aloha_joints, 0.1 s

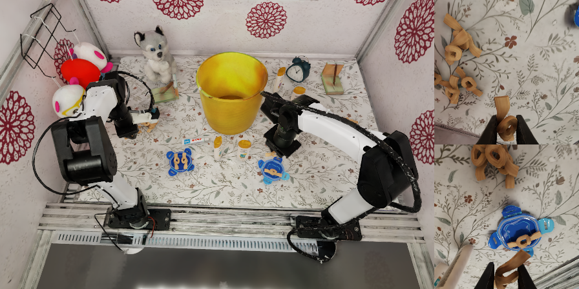R joints 36 91 67 -67 -1 83, 221 -136 98, 3 3 -100, -72 -70 -4, 22. L joints 12 92 65 -62 0 77, 276 368 86, 4 2 -100, -91 -42 -4, 19. Camera -190 34 873, 49 3 -87, 5 -100 -1
[0.209, 1.601, 1.135, -1.074, -0.006, 1.345, 0.20, 0.627, 1.590, 1.177, -1.166, -0.019, 1.444, 0.23]

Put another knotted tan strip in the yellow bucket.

[0.210, 1.577, 1.163, -1.168, 0.004, 1.345, 0.06, 0.621, 1.564, 1.188, -1.237, -0.022, 1.437, 0.11]
